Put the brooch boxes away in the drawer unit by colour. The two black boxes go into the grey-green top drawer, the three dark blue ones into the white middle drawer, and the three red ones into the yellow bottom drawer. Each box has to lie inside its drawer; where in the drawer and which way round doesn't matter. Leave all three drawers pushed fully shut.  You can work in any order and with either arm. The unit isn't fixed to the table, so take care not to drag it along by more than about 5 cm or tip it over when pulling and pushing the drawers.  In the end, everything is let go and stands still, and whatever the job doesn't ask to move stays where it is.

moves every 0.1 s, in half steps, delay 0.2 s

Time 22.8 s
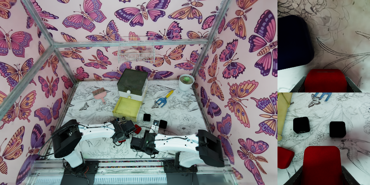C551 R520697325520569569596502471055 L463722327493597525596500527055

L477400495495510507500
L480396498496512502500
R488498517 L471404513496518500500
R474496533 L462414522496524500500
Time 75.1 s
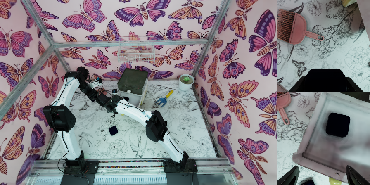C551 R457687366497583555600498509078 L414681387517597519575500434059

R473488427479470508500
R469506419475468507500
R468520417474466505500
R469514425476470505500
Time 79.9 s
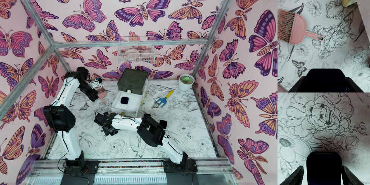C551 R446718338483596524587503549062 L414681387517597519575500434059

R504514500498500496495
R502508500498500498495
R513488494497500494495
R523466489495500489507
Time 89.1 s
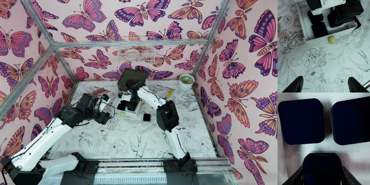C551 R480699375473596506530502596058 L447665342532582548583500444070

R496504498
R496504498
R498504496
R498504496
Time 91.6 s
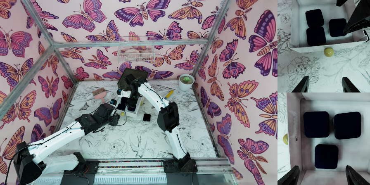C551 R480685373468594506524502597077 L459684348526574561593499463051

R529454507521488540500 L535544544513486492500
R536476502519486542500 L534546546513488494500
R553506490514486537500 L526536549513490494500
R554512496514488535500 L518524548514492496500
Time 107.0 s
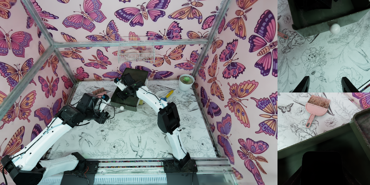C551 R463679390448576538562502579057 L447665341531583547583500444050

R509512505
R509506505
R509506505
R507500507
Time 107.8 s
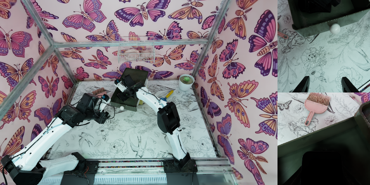C551 R463683390449577538562502579057 L447665341531583547583500444050

R500492500
R500492498
R500494498
hold
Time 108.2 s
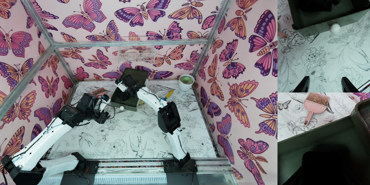C551 R464683391448576539561502579057 L447665341531583547583500444050

hold
R500504500
hold
hold
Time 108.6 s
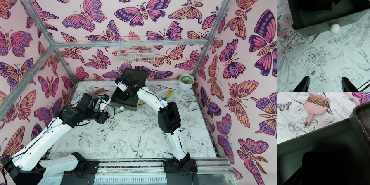C551 R464682391448576539561501579057 L447665341531583547583500444050

hold
R500504500
R500504500
hold
R500504500498500500521
R500504498498502498521
R504504496496502496514
R507506491493502495500
R515488486491502493500
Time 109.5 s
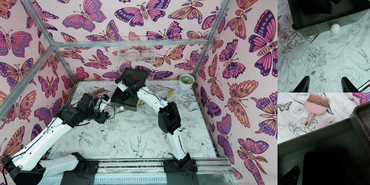C551 R464682391448576539561502579077 L447665341531583547583500444050

R516468480489500491500
R514426482491498493500
R512402484493496495500
R528414477495490494500
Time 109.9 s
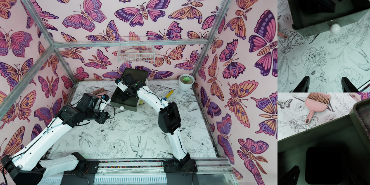C551 R465678389449578537561502579077 L447665341531583547583500444050

R544452467491482491500
R571508454486478483500
R585512448488476485500
R582496444495476489500
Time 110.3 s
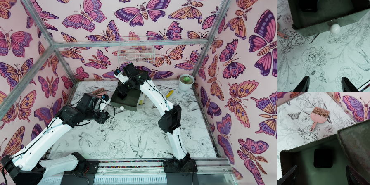C551 R468659388445575538557501582077 L447665341531583547583500444050

R576488443499476494500
R570496446499476494500
R572516445497476492500
R573526451497478490500
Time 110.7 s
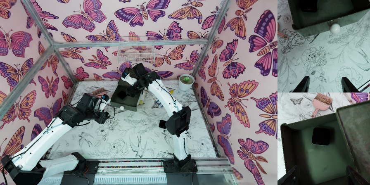C551 R482659381447579530550501586077 L447665341531583547583500444050

R575534449495480491500
R573532449497480492500
R571536450497482494500
R569538452497484494500
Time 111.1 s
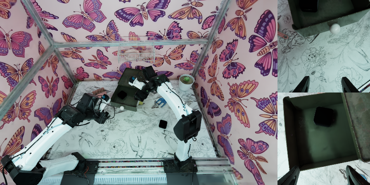C551 R495662374448582525544500590077 L447665341531583547583500444050

R565540456500484496500
R539528471500486498500
R537532472500488498500
R541538471500488498500
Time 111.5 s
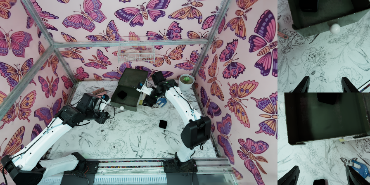C551 R508668367450584522539500592077 L447665341531583547583500444050

R554554460498490498500
R541536471498492498500
R537538474500492500500
R535544476500490500500
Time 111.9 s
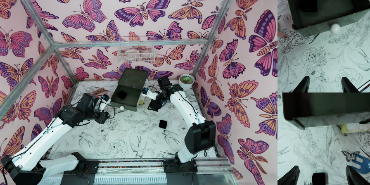C551 R516674363451585520537499593077 L447665341531583547583500444050

R548562462496492500500
R537546474496494500500
R531546476498492502500
R530550476500492502500
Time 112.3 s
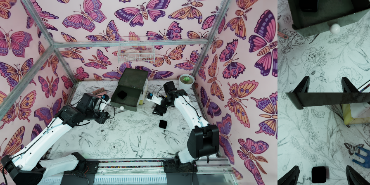C551 R524682359452585519536499593077 L447665341531583547583500444050

R539566467498492500500
R529550474498494500500
R524550479500492502500
R524558481500492502500
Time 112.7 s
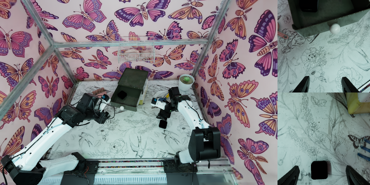C551 R530690355452586519535499594077 L447665341531583547583500444050

R529572474498494502500
R520554482498494502500
R509546489498494502500
R503542494500494504500
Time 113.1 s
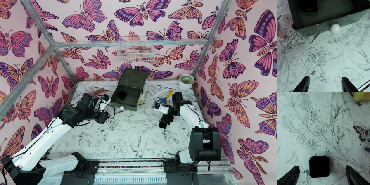C551 R536700352453586519535499594077 L447665341531583547583500444050

R505552487496496504500
R504554485492498503500
R501540488492498503500
R499536488490498503500
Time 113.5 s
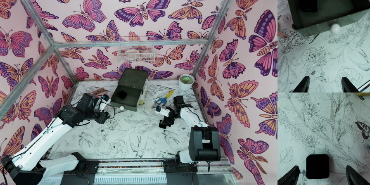C551 R537705352453586521533495594077 L447665341531583547583500444050

R498534484488498503500
R496538480486498504500
R495538476484498504500
R495538476484498504500
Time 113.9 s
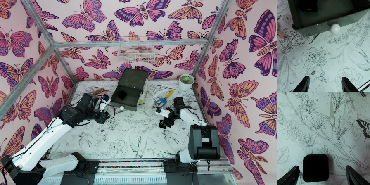C551 R538709353453586522533494594077 L447665341531583547583500444050

R495536476484498504500
R495534476484498504500
R496528478486498504500
R496522478486498504500
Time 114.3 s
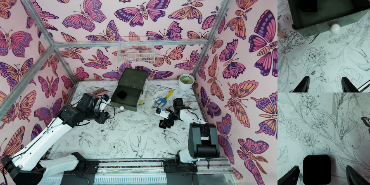C551 R538711352453586521533496594077 L447665341531583547583500444050

R496520480486498504500
R496520478486498504500
R496520478486500504500
R498516480488500503500
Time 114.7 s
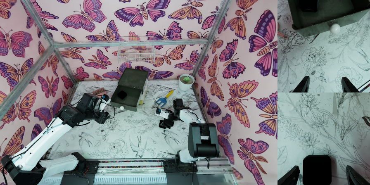C551 R538712352453586520533496594077 L447665341531583547583500444050

R498510484492500503500
R499504490
R497502492
R500502496
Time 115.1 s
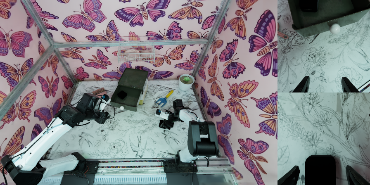C551 R538714350452586517533500594077 L447665341531583547583500444050

hold
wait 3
R501516506502498500495
R501530512506498499495
R501542506502498500495
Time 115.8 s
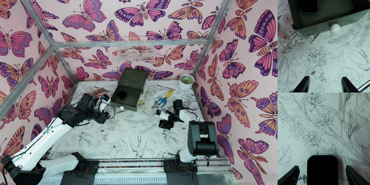C551 R538714350451586516533501594077 L447665341531583547583500444050

R502542504502500500495
R501524508504500500495
R501508512506500499495
R502500514506500499495
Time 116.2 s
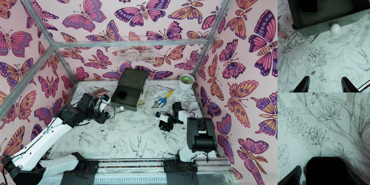C551 R537721348451586513532504595070 L447665341531583547583500444050

R501500510506500499495
R501500510504500500495
R501498510504500498495
R501498508504500498495
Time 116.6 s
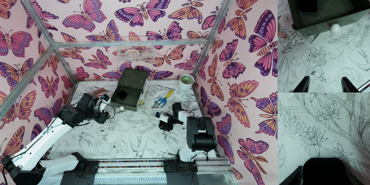C551 R537722348451586514532503595063 L447665341531583547583500444050

R501498506502500498495
R503498506502500498495
R502498504502500498495
R503478488494500499495
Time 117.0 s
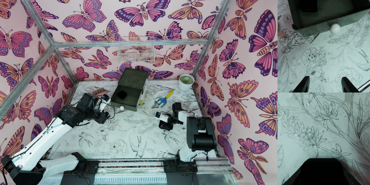C551 R537722349451586515532502595058 L447665341531583547583500444050

R503456471486500500495
R499418472484502498507
R494384481490502499500
R484366500498502498500
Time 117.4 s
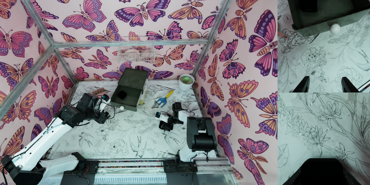C551 R537720347451586511532506595057 L447665341531583547583500444050

R472366505498502498500
R461386509496502498500
R455404515498504498500
R457426515500504498500
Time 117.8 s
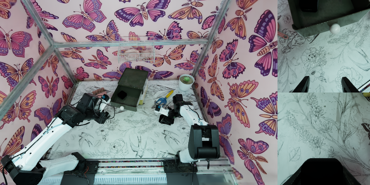C551 R535700351451586514531503595057 L447665341531583547583500444050

R462440516502502498500
R477464511
R491482507
R500494500
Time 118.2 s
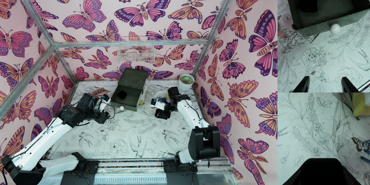C551 R527688354450586515529500596057 L447665341531583547583500444050

R502496500
R500492502
R500492504
R498492504
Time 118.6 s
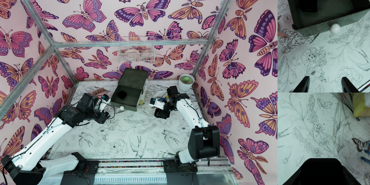C551 R527688354451586514530502595057 L447665341531583547583500444050

R498494502
hold
hold
hold
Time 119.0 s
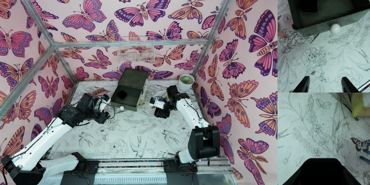C551 R527687355452586514531502595057 L447665341531583547583500444050

hold
R487478491496502500504
R474460483490504499500
R452432485492504499500
R438418487492504497500
